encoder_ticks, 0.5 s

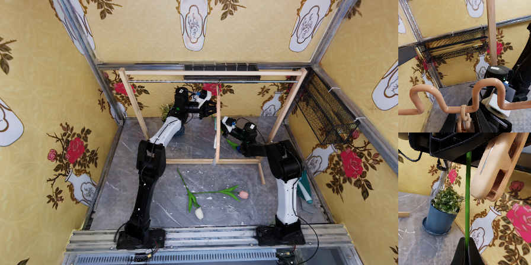R joints 16 124 70 65 -40 -17, 510 -54 217, 56 82 13, 72 -56 40, 4. L joints -20 136 126 13 73 9, 494 -48 328, -6 -100 0, -98 6 -20, 20. Camera -129 62 894, 64 -2 -77, -2 -100 1
2225,3462,2840,2787,1592,1858,4,1818,3598,3476,2196,2880,2151,20

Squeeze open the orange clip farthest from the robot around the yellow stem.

2227,3473,2861,2777,1599,1854,0,1832,3586,3457,2183,2864,2159,18
